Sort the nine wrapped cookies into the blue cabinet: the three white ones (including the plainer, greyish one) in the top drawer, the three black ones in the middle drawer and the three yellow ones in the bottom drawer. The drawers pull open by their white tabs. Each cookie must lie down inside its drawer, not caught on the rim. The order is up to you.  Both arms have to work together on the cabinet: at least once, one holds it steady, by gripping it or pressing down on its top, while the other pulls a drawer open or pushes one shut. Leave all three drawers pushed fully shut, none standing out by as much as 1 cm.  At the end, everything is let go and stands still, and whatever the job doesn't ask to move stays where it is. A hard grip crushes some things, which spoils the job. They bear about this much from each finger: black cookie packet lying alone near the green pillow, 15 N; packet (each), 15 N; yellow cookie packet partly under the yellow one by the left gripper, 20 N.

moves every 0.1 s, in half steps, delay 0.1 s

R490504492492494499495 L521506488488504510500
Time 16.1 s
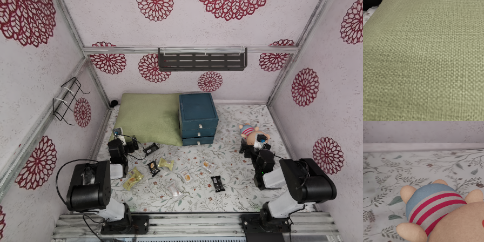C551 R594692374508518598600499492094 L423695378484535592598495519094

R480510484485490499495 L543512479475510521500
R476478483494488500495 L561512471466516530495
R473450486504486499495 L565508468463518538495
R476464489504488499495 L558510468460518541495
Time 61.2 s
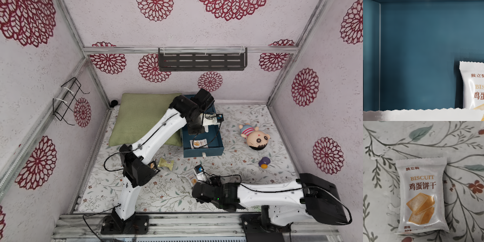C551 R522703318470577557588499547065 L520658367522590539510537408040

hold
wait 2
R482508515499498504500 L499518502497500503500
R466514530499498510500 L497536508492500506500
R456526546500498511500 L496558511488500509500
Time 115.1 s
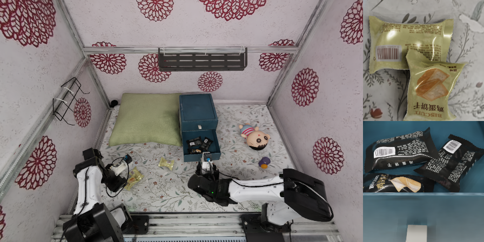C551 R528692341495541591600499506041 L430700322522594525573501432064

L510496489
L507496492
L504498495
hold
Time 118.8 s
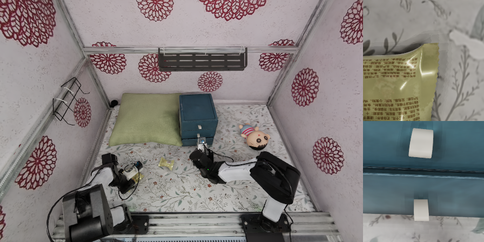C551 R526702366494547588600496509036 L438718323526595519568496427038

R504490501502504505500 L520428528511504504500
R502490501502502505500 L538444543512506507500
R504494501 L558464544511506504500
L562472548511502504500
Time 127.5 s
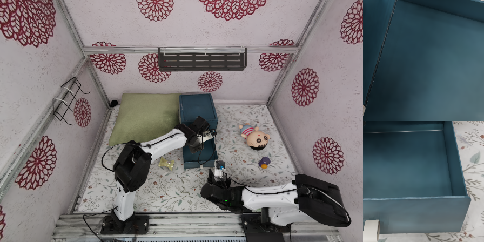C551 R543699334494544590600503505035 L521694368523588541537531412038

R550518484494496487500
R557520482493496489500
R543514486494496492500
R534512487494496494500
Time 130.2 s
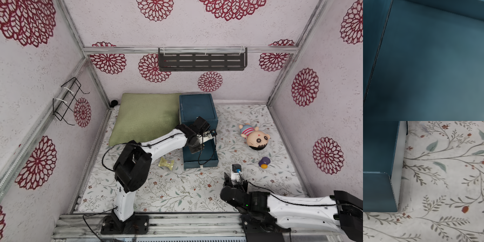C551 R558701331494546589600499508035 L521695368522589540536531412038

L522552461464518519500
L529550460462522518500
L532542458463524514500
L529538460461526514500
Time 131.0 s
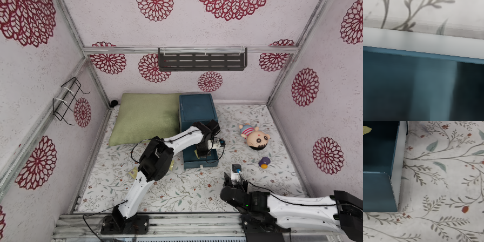C551 R558701331494546589600499508035 L532713362513599507514506401038

L517510487484514503500
L507498488489508500500
L495490483491504501514
L497488486494504500512
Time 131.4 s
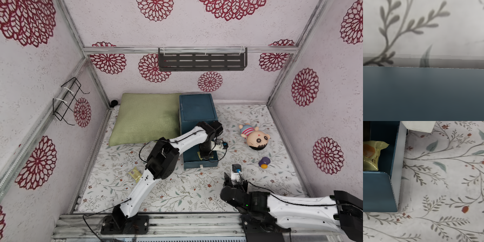C551 R558701331494546589600499508035 L535716362512599503509502400043

L498488489494502500506
L498488489
L499488491
L501488496
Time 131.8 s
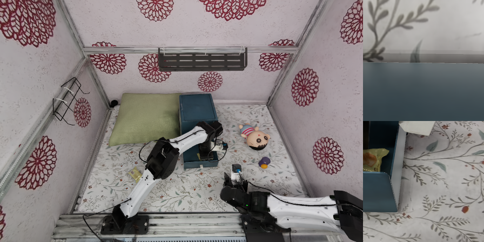C551 R558701331494546589600499508035 L534716360512599500508499400050

L497466497
L491444497503500497500
L484422498507494498500
L478400501511490498500
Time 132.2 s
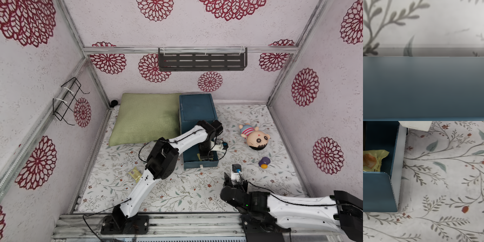C551 R558701331494546589600499508035 L533713359511599499508498400050

L472392501516476502500
L465396502521462507500
L462420499519452511500
L460442494519446513500
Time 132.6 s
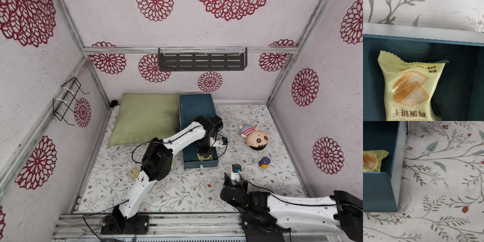C551 R558701331494546589600499508035 L530699358510599506519504402050

L458460491518442515500
L453470489518440515500
L451476489519438513500
L448476490519438511500
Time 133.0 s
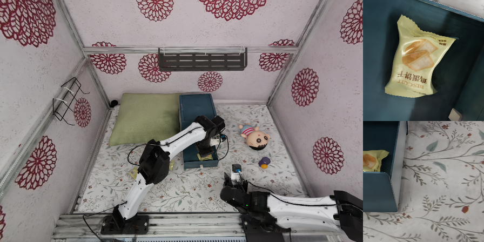C551 R558701331494546589600499508035 L526696355501599512542510410050

L450476493520438509500
L450476493523438506500
L448478492524438504500
L448480492525438502500
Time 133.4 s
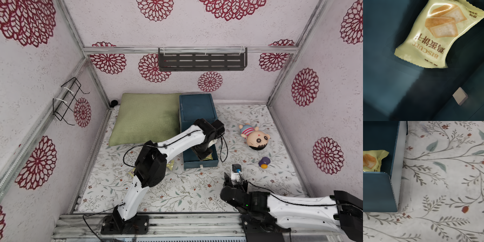C551 R558701331494546589600499508035 L519695351491598516564518425050

L450478497529438497505
L449480499530438494505
L445482499529438491505
L444482501529438489500
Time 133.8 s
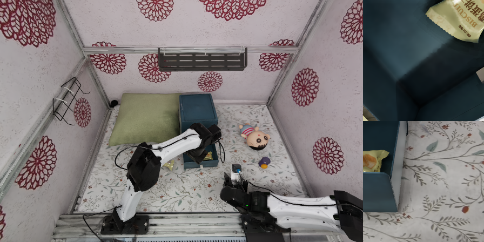C551 R558701331493546589600499508035 L511694347486597520583523449056

L441486500530438487500
L434488500530440487500
L429490498530440487500
L425490503529438485500
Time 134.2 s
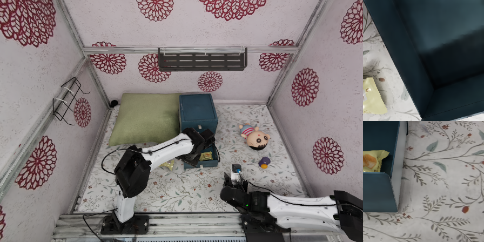C551 R558701331493546589600499508035 L503694343484596523593522471056

L418494503528438487500
L415496501528438487500
L410500495529438491506
L408502495528438493506
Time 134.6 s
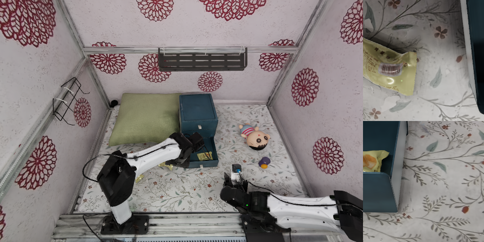C551 R558700331494546589600499508035 L490694340483595526598518499059

L407504494530440494500
L403506493529440496500
L403508491529442497500
L403508491530442498500
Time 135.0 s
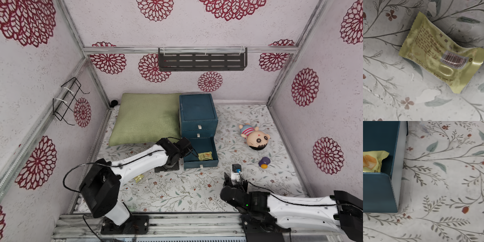C551 R558700331494546589600499508035 L477696336478594528595514526062

L403512491530444500500
L402514488530446500500
L408512490527450501500
L417512494525456501500
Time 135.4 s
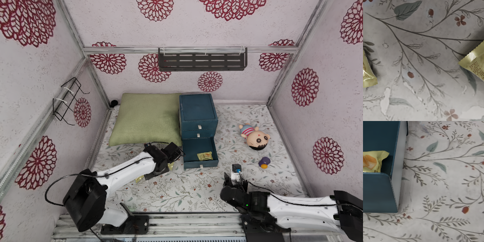C551 R558700331494546589600499508035 L464698331473592529586509550062

L430510498525464502500
L450506503519474505500
L456504503517478506500
L458504504515480505500
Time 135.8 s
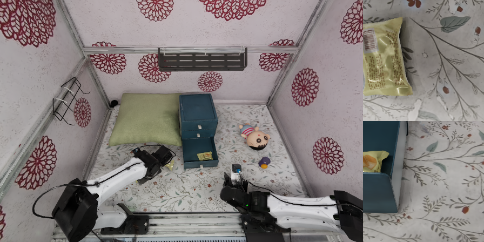C551 R558700331494546589600499508035 L457700330470590531578505562062

L453508500515480505500
L456506499515484505500
L461504501514486507500
L463504502512486507500
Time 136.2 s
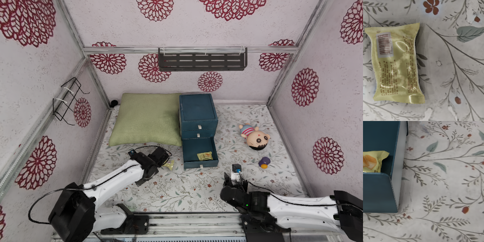C551 R558700331494546589600499508035 L453701329470590531575502566062

L463504502512486507500
L462506499512484508500
L466504500512488508500
L471502503510490508500
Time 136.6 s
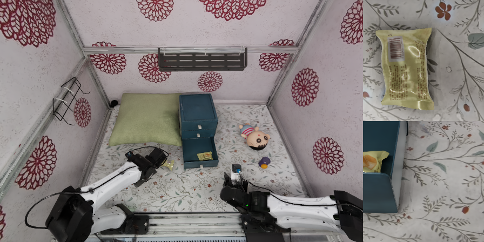C551 R558700331494546589600499508035 L451702328468590531572501569062

L475500506510492508500
L477500505510492508500
L477500505508494507500
L477500505507494509500
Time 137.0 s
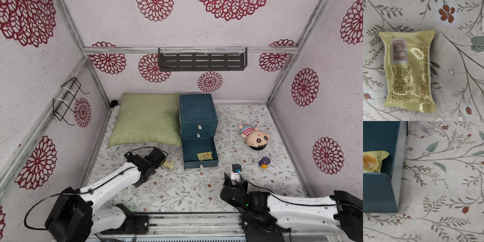C551 R558700331494546589600499508035 L450702328468589532571501570062

L482498504508494507500
L490498505506496506500
L495498502
hold
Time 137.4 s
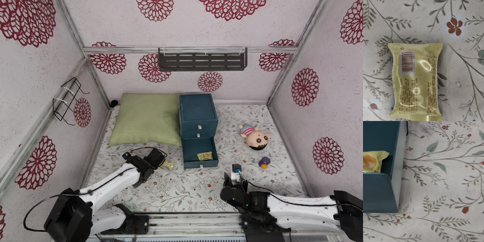C551 R558700331494546589600499508035 L448701329464587534569501572062

hold
hold
hold
L499514521504504495500
L498526542510508491500
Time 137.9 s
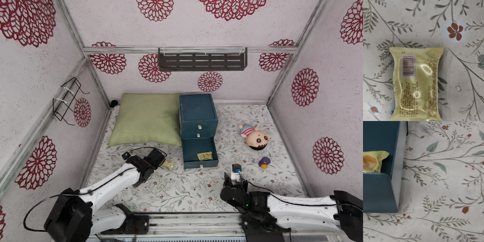C551 R558700331494546589600499508035 L448702329464587535569500572062

L488540551510512491500
L486544552509518493500
L490550545506518496500
L494556540503518497500
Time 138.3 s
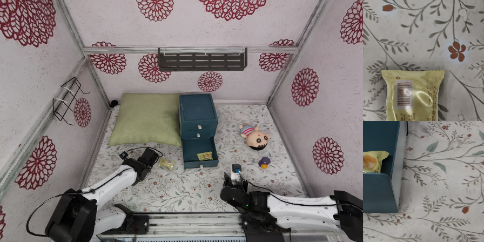C551 R558700331494546589600499508035 L442709334465586538570497572062

L500554530499516497500
L502550524499512496500
L503542514497510497500
L502540505494508498500
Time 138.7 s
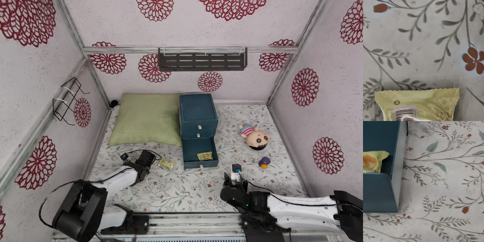C551 R558700331494546589600499508035 L440718335465586536572501569062

L505526504495506496495
L507514505498506495495
L508504507500506494495
L509504505499504496495
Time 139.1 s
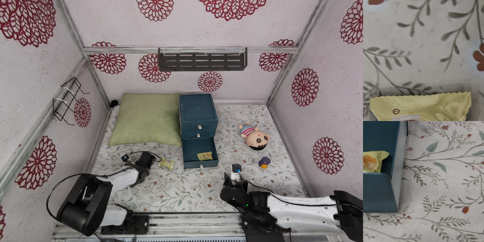C551 R558700331494546589600499508035 L439720335464586535573502568057

L508504503499504496495
L508504503499504496495
L508504503
L504502501
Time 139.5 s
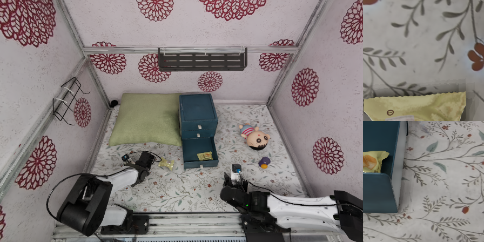C551 R558700331494546589600499508035 L440720336466587536574501567050

hold
hold
hold
L501502496498500499495
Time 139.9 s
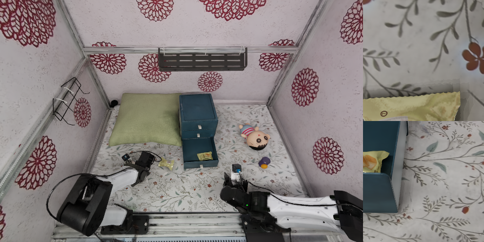C551 R558700331494546589600499508035 L440720336467587536575501567050

L501502496498500499495
L499502497498500499495
L499502497500500500495
L501502498500500500495
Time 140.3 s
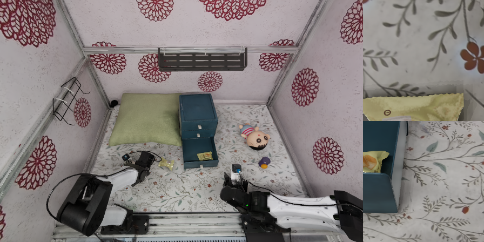C551 R558700331494546589600499508035 L440721336467587537575500566043

L501502498500500500495
L501502498500500500495
L501502498500500500495
L497486480492498504508
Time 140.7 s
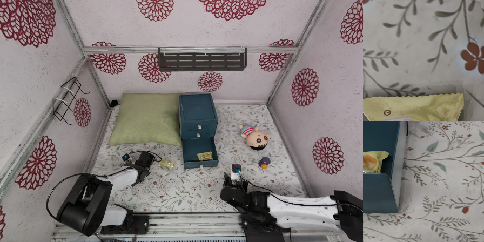C551 R558700331494546589600499508035 L440721336467587536575500567042

L494472464485498507500
L504448470487498506500
L520426490496498505500
L544422518506496500500
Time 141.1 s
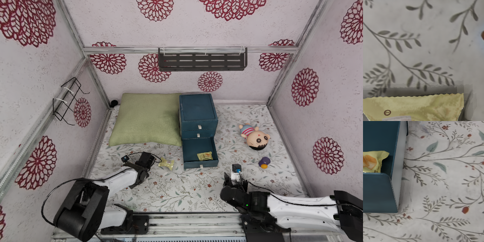C551 R558700331494546589600499508035 L442715333467589532576505565042

L557432531509494499500
L539454522508492501500
L540464525506490502500
L546466527508488503500
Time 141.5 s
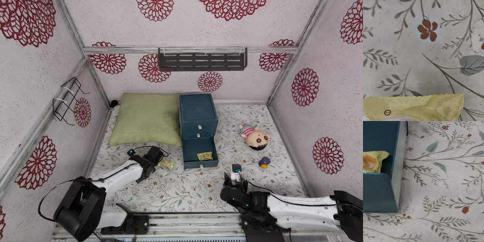C551 R558700331494546589600499508035 L450710335469589533575502566042

L562460539510490501500
L569458544513490500500
L566460541511488500500
L565462538508488501500
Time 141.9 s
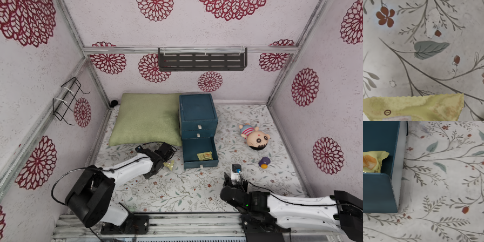C551 R558700331494546589600499508035 L462706341470589535575499567042

L563462538508490503500
L562462535508490503500
L561460532508490503500
L561460532507490505500
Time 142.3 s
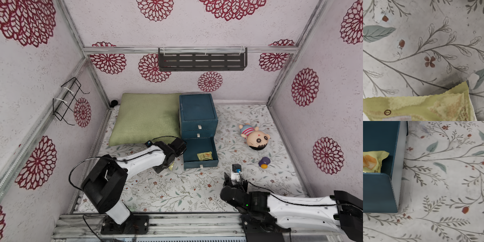C551 R558700331494546589600499508035 L475703346471589535573496569042

L561460532505492504500
L561460531505492504500
L560464528504492506500
L561466526504492506500
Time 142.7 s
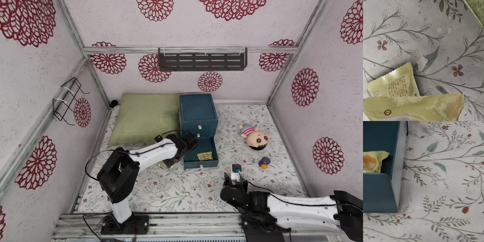C551 R558700331494546589600499508035 L487698352472589536571494570042

L561472526504492508500
L561474526503492510500
L563476527503494510500
L563480527504494508500
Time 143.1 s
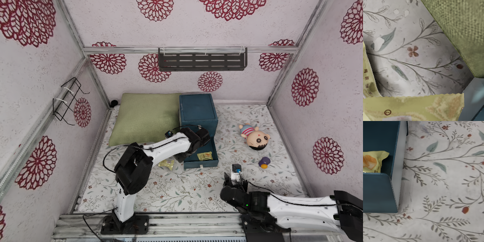C551 R558700331494546589600499508035 L500696357472589535569493572042

L557484525504494508500
L549486524504494508500
L538488518504494508500
L529490515503496510500
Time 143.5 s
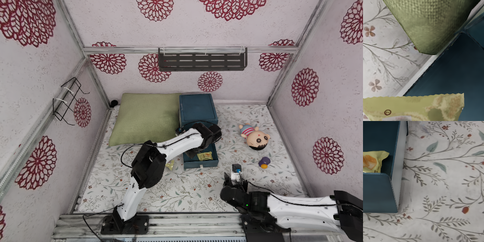C551 R558700331494546589600499508035 L511695361473589536568491573042

L520490509503496510500
L516492508504498508500
L511492506504498508500
L508492507504498508500
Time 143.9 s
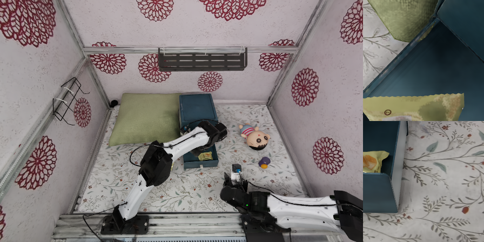C551 R558700331494546589600499508035 L516696363473589536567491574042

L509492510504498508500
L510494508504498508500
L511494506504498508500
L505494504504500508500
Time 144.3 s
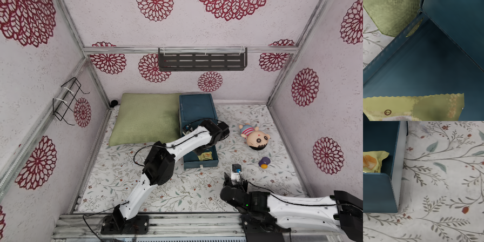C551 R558700331494546589600499508035 L519695364473589536567491574042

L499494502504500508500
L493494502504500508500
L495494502504500508500
L495494502504500508500
L495494502504500508500
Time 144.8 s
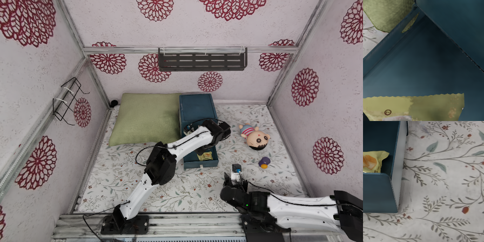C551 R558700331494546589600499508035 L519695364472589536567491574042

L495494502502498505500
L496496501
L497498501
hold
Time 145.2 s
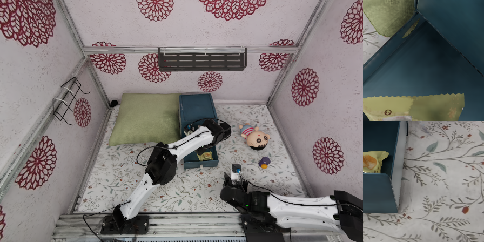C551 R558700331494546589600499508035 L519695365470588536566492574042

hold
hold
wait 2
L507518509504502495500
L515538518507502492500
